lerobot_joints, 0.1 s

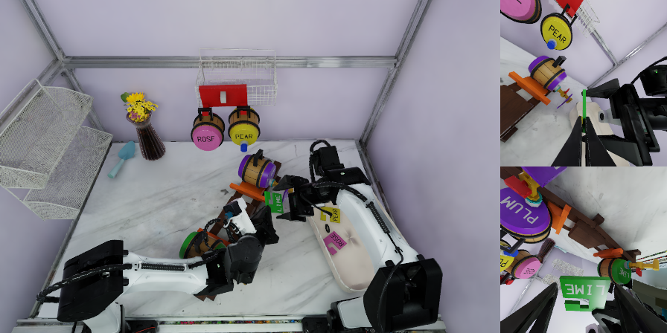R joints 9 80 72 -57 -40 97, 289 -144 217, 20 69 -70, -94 -6 -33, 74. L joints -74 101 58 35 -53 -50, 255 -104 234, 93 -36 -8, -20 -69 70, 4. Camera -126 -55 884, 64 -1 -77, -2 -100 0
{"right_j1.pos": 9.5, "right_j2.pos": 80.3, "right_j3.pos": 72.0, "right_j4.pos": -57.0, "right_j5.pos": -40.2, "right_j6.pos": 97.0, "right_grip.pos": 77, "left_j1.pos": -73.6, "left_j2.pos": 101.1, "left_j3.pos": 57.9, "left_j4.pos": 35.3, "left_j5.pos": -52.7, "left_j6.pos": -50.2, "left_grip.pos": 5}

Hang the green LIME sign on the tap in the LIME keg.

{"right_j1.pos": 8.9, "right_j2.pos": 80.2, "right_j3.pos": 72.6, "right_j4.pos": -58.1, "right_j5.pos": -40.6, "right_j6.pos": 96.5, "right_grip.pos": 78, "left_j1.pos": -73.6, "left_j2.pos": 100.7, "left_j3.pos": 57.6, "left_j4.pos": 35.1, "left_j5.pos": -53.0, "left_j6.pos": -50.4, "left_grip.pos": 0}
